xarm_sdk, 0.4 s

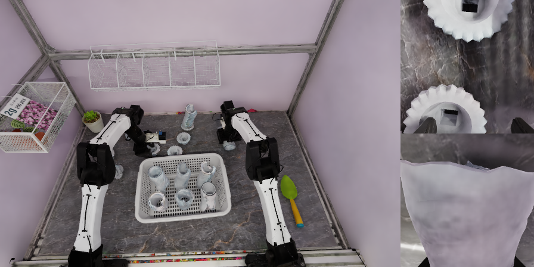R 536 -196 26, 21 3 -98, 17 -99 0, 55. L 473 171 49, -5 -34 -94, -100 -1 6, 64. Camera -116 -50 876, 64 -1 -77, -3 -100 -1
right.set_servo_cartesian([536.0, -196.4, 26.5, 179.9, -12.0, 9.9])
right.set_gripper_position(530)
left.set_servo_cartesian([473.1, 170.7, 48.9, 176.5, -19.7, -88.2])
left.set_gripper_position(616)

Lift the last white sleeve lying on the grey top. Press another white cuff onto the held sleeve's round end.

right.set_servo_cartesian([536.1, -196.2, 26.6, 179.9, -12.0, 9.9])
right.set_gripper_position(137)
left.set_servo_cartesian([480.1, 177.6, 89.3, 179.4, -15.8, -70.3])
left.set_gripper_position(850)
